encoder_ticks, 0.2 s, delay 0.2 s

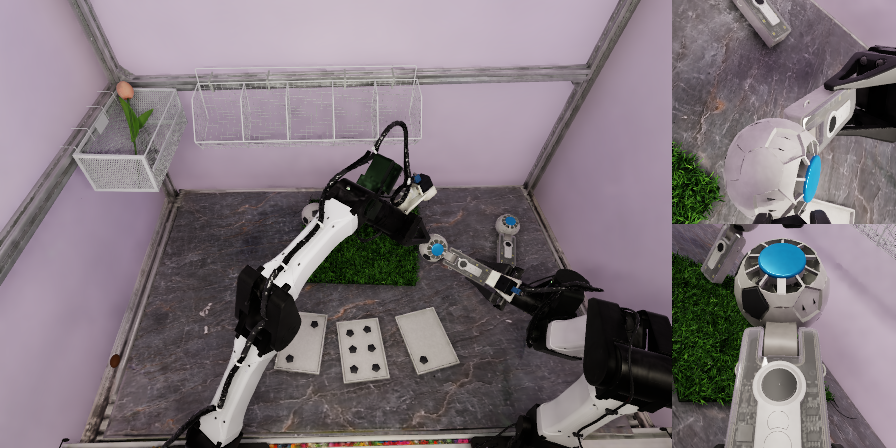R joints -19 94 24 60 -68 -46, 350 -262 132, 66 75 -8, 64 -50 59, 46. L joints -39 134 140 -57 34 1, 390 -129 216, 4 -76 -65, -80 -42 44, 18. Camera -120 67 878, 64 -1 -77, -2 -100 -1
1835,3122,2318,2729,1277,1526,46,1602,3573,3636,1395,2439,2057,18

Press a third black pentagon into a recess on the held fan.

1835,3122,2318,2729,1277,1526,1,1602,3578,3627,1392,2425,2057,11
